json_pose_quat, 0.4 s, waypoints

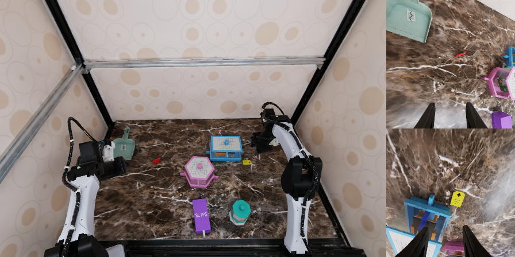R 479 -256 107, 14 17 -97, -95 -25 -18, 43. L 320 343 198, 60 -21 -77, 14 -92 36, 36. Camera -109 38 907, 67 2 -74, 2 -100 -1
{"right": {"position": [0.479, -0.256, 0.107], "rotation": [0.112, -0.790, 0.602, -0.006], "gripper": 0.043}, "left": {"position": [0.320, 0.343, 0.198], "rotation": [0.155, 0.932, 0.126, 0.303], "gripper": 0.036}}

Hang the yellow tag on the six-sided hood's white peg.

{"right": {"position": [0.465, -0.243, 0.072], "rotation": [0.093, -0.728, 0.674, 0.085], "gripper": 0.044}, "left": {"rotation": [0.156, 0.932, 0.125, 0.303]}}
